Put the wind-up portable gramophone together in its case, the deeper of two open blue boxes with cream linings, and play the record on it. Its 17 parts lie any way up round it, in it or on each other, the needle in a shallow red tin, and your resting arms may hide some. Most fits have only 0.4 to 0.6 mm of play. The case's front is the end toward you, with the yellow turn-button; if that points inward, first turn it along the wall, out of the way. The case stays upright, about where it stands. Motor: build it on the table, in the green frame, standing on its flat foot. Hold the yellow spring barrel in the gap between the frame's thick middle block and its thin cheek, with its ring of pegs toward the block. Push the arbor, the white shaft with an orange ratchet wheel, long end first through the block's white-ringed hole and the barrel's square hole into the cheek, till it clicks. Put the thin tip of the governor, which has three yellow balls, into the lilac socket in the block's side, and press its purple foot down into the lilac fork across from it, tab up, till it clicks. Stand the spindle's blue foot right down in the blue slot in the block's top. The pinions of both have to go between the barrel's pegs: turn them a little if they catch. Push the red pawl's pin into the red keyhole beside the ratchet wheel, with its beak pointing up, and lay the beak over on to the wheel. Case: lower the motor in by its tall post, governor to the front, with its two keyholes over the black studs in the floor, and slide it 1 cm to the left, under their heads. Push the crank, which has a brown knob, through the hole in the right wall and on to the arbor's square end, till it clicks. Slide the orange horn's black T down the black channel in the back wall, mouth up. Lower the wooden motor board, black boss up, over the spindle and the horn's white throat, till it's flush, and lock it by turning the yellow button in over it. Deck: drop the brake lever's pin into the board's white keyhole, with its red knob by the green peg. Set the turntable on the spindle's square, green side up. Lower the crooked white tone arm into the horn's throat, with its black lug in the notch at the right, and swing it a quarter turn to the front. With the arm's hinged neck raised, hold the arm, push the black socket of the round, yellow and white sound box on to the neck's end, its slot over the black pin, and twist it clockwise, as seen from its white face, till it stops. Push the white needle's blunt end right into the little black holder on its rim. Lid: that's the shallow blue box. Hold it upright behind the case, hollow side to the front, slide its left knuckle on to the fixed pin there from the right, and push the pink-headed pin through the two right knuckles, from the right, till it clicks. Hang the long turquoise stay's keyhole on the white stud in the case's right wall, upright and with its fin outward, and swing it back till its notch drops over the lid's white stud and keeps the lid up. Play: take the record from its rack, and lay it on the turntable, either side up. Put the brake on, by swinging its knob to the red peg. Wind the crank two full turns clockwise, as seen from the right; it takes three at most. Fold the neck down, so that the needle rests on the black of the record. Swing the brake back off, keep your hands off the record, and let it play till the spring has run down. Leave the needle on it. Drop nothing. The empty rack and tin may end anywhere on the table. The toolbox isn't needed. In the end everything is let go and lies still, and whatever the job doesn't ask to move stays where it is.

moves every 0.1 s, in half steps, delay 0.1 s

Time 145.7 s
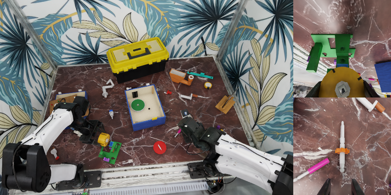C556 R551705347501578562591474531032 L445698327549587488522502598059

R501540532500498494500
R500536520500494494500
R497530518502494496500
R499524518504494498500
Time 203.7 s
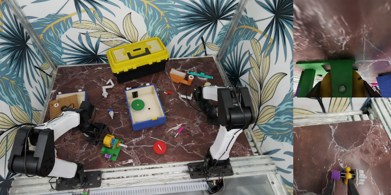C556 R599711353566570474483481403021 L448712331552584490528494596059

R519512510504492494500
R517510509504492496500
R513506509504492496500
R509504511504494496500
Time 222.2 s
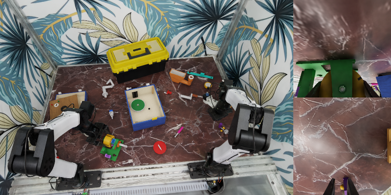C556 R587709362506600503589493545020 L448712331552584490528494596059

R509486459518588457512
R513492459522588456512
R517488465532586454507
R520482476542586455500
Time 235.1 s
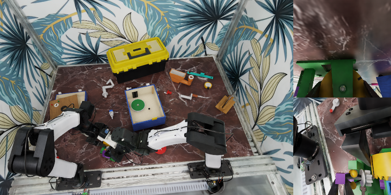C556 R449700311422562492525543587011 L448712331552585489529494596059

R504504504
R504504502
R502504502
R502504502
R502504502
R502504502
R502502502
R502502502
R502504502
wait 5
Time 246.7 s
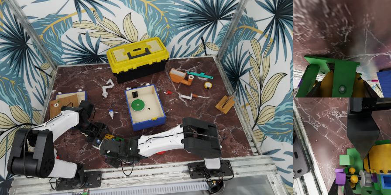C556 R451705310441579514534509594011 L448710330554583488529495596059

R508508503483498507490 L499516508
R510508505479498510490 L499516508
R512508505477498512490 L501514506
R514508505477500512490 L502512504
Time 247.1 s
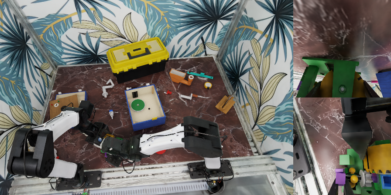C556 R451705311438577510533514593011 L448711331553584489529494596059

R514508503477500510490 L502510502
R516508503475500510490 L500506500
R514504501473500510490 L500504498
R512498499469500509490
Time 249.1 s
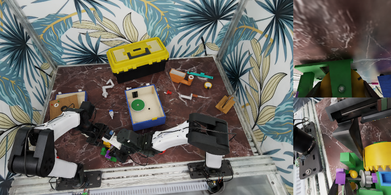C556 R453702312420560495524539589011 L449712330553584488528495596059

L499500508
L499500508
L499500508
L499500508
L497502508
L497502508
L498502506
L498502506
L498502506
L498502506
L498502504
L498502504
L498502504
R500506500 L498502504
R500510500502494500490
R500514500502492500490
R500518498500490500490
R499516492498490502490
R497516486494490501490 L498502496
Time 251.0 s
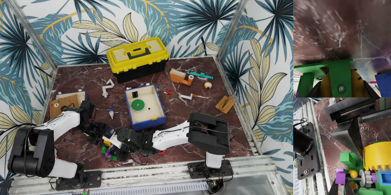C556 R454702313420560496524538589011 L449712332554584490528493596059

R496514480494492501490 L499502494
R496514478494492501490 L499502494
R496514480496492502490 L496502496
R496514482496494502490 L496502496
R496514482496492502490 L499502494
R496514482496494502490 L499502494
R496514482496494502490 L499502494
R496514482496494502490 L496502496
R495514484496494502490 L498502496
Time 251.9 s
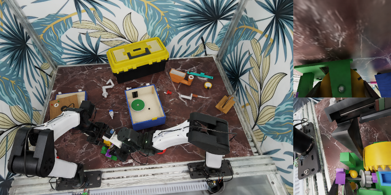C556 R454702313420560495524539589011 L449712332553584490528493596059

R497514486496494502490
R499512488496494500490
R501510488
R503508490 L506498502
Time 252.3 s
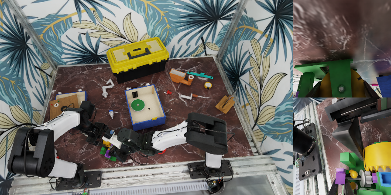C556 R453703312419558493522540589011 L448712331551585489529495596059

R504510494 L506498504
R506514502500502494490 L508496503499496494490
R511520513501508490490 L512494499495494490490
R511522515501508490490 L512494499495494490490
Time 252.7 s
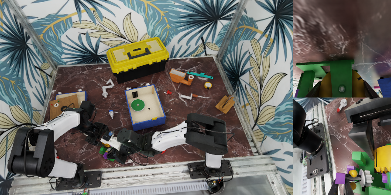C556 R452701309418555488515542589011 L447713332549587490531494595059

R511520515501508490490 L514494497495496492490
R511520513501508490490 L510494497497496492490
R509518511501506492490 L508494497497496494490
R507514509500506494490 L506494497496496496490
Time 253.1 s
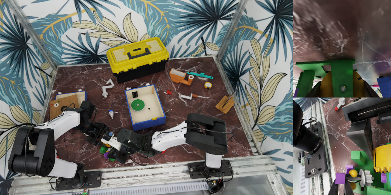C556 R452702309419557489517542589011 L447713332551586490530494595059

R503510506 L504494498
R502506502 L502496498
R502504500 L502496498
hold
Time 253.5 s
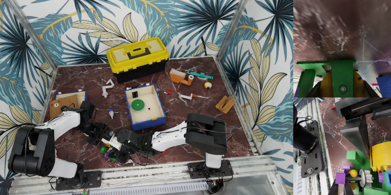C556 R453703310420559491520541589011 L448713331552585490529494595059

hold
hold
R498500500500502496490
R494498501503506492490
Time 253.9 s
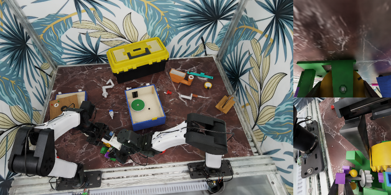C556 R453703310420559491520541589011 L448713331552585489529494596059

R492494505509510489490
R489490507513510487490
R492492503513506491490
R494492503508504495490
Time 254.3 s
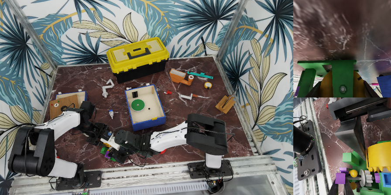C556 R452703311423563496526537589011 L448712331552584489529495596059

R496494502506502499490
R494492501
R492490503
R490488501
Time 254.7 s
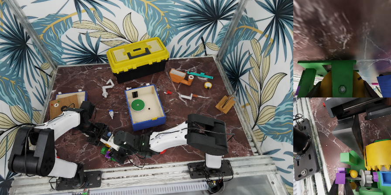C556 R453704311424565498528535590011 L448712331553584489529495596059

R490488499
R490486497
R490486497
R492488499
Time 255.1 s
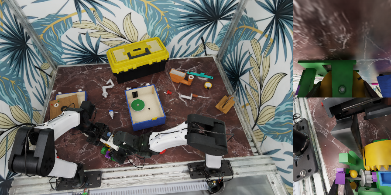C556 R453704312425566500529534590011 L448712331553584489529495596059

R492488499
R492488499
R492488499
R492488499
R492488499
R492490499
R494490500
R494490500
R494490500
R494492501
R494492501
R494492501
R494492500
R496492500
R496492500
R496498502496500504490
R496502504494500503490
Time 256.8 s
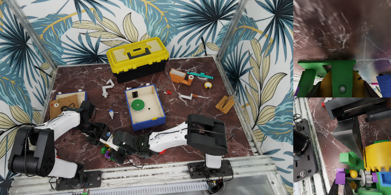C556 R452704312425566500528533590011 L448712331553584489529495596059

R496504500492500505490
R498508498490500503490
R499506494490502501490
R503512492490502499490 L504500498
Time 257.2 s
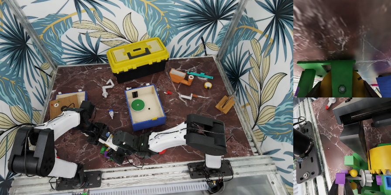C556 R451703311423563498526535590011 L448712331551585489529495596059

R502506494494502498490 L504498498
R503502492496502496490 L504498498
R503498492500502496490 L504498496
R501494492502502494490 L504498498
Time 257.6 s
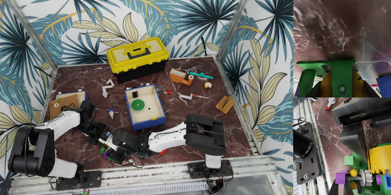C556 R451703311423563498527535589011 L448712331551586489529495596059

R503494492 L504498498
R503494492 L504498498
R502496494 L504498498
R502496494 L504498498
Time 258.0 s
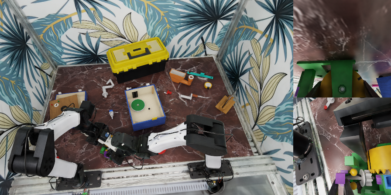C556 R451703311424564500528533590011 L448712331551585489529495596059

R502496494 L504498498
R502496494 L506498499
R504496494 L506498499
R504498494 L504498498
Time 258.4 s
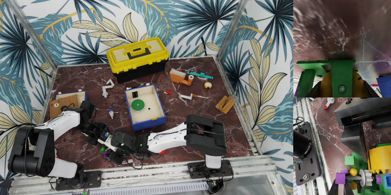C556 R450702311424565500529533590011 L447712331551585489529495595059

R504498494 L504500498
R504498494 L504498498
R504498496 L504500498
R502498496
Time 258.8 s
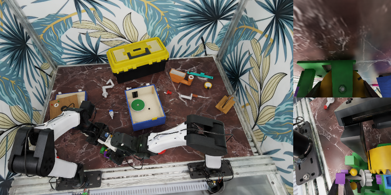C556 R451702311424565500529533590011 L448712331551585489529495595059

R502498496
hold
hold
hold
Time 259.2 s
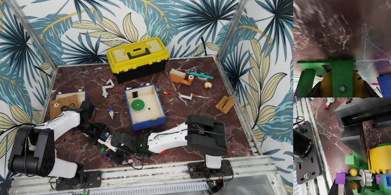C556 R451702310424565500529533590011 L448712331552585489529495596059

hold
R500502498506500497490
R502502498515500493490
R502502498515500493490
R502502500512498495490 L498500504
R502502502508498497490 L498500504
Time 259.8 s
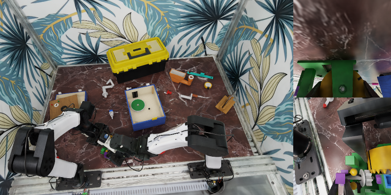C556 R451702310425567503530530591011 L448712331553584488529495596059

R502502502506498499490 L498500506
R502502502506498499490 L498500504
R502502502506498499490 L498500504
L498500504
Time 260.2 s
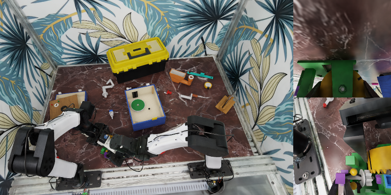C556 R451702310426567503530529591011 L448712331553584488528495596059

L498500504
L498500504
hold
R504502500
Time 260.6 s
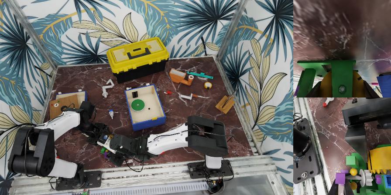C556 R451702310426567504529527592011 L448712331553584489528495596059

R506502499500500498490
R508504501500498496490
R510508503502498494490
R512516503501500492490
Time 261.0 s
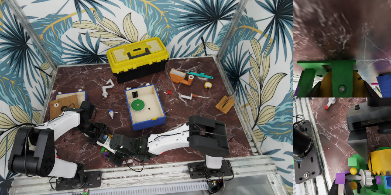C556 R450700309424565504527526593011 L448712331553584489528494596059

R516526505499502490490
R519530508499504488490 L497500494
R519530510499504488490 L497502492
R519530510499504488490 L497502492
R519530510499504488490 L499502492
R517530509499504490490 L497502492
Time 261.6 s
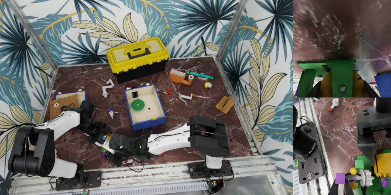C556 R450699308424565503525526593011 L448712332553584491528493596059

R517526509499504490490 L497502494
R514524505499504492490 L497502494
R512522503499502492490 L498502496
R510518503
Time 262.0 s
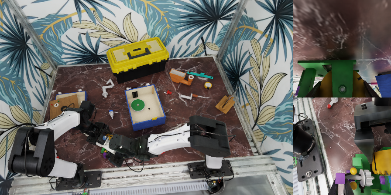C556 R451700308425567502526526593011 L448712331553584489528494596059

R508516503
R504512504
R502508502
R500506502
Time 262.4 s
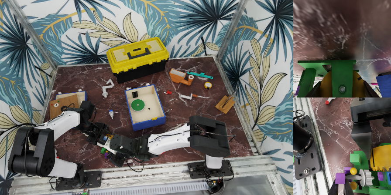C556 R452702309427568503527525593011 L448712331552585489529494596059

R500506500
R500506500
R500506500
hold
hold
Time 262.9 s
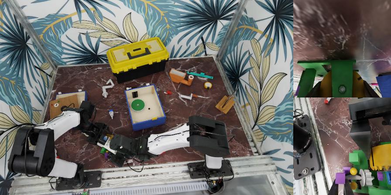C556 R452702309427568503527525593011 L448712331552585489529495596059

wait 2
R498500504
R498502506502502502490
R497502510
R499500510
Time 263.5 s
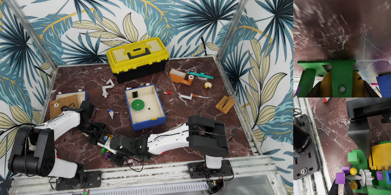C556 R452703309427569503528525593011 L448712331552585489529495596059

R497496510
R497496508
R496496504
R496496502
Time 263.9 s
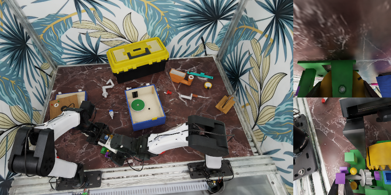C556 R452704310427569503528525593011 L448712331552585489529495596059

R496496502
R496496504
R496496502
R498496502
R498496500
R498496500
R498496500
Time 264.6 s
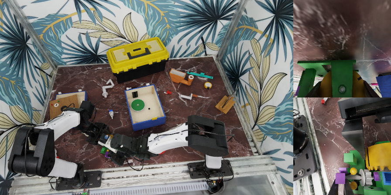C556 R452703310427568504528525592011 L448712331552585489529495596059

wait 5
R498496500
R498496502
R498496502502500500490
R498496502
R498498504504500498490
R500498506506500499490
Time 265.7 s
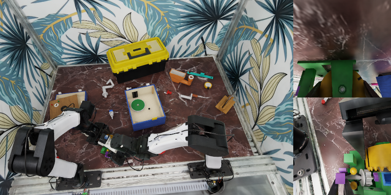C556 R452703311427568504528524593011 L448712331552585489529495596059

R499498508506500499490
R499500508506500499490
R499498508
R499498508
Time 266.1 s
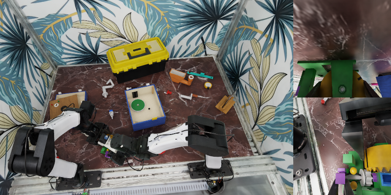C556 R452703311427568505527522594011 L448712331552585489529495596059

R499498508
R499500508
R499500508
R500498506
R500498506
R500498506
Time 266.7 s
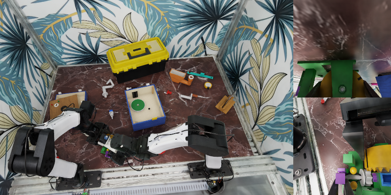C556 R452703311427568505527521594011 L448712332552585490529494596059

R500498504
R500498504
R500498504
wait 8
R500502504508502497490
R500506504514502495490
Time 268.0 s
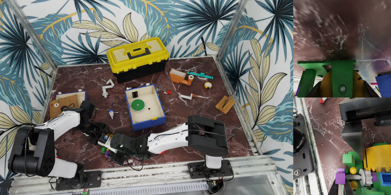C556 R452703312428569506528521594011 L448712332553584490528494596059

R500510500521500494490
R500514500525500492490 L498500496
R500514500525502492490 L498500496
R500514500525502492490 L498500496
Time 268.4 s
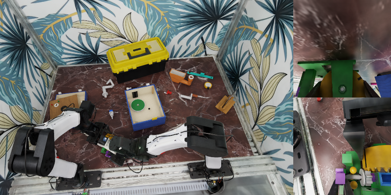C556 R452704312429570512528513595011 L448712332552585490528493596059

R500516498525502492490 L500500496
R500516498525502492490 L500500496
R502512500521502494490 L500500496
R502510500514500495490
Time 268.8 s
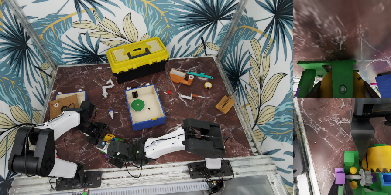C556 R452706311432570519529502596011 L448712332552585490528494596059

R502508502508500497490
R502506502506500497490
R502506502506500497490
R502506502506500497490
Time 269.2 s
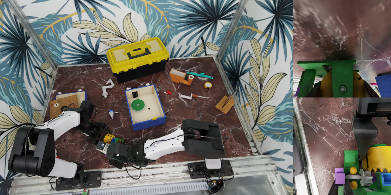C556 R452706311432570520529500596011 L448712332552585490528494596059

R502506502506500497490
R502506502
R502504502
R502502502
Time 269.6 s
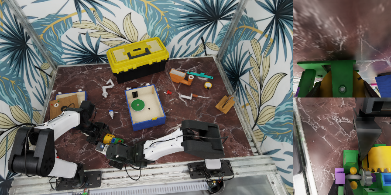C556 R452707311433571522528497596011 L448712332552585490529494596059

hold
L502498496
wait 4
R502508500502502500490
R504514498504500498490
R510524499504500494490
R516530497503500492490
R520536498501500490490
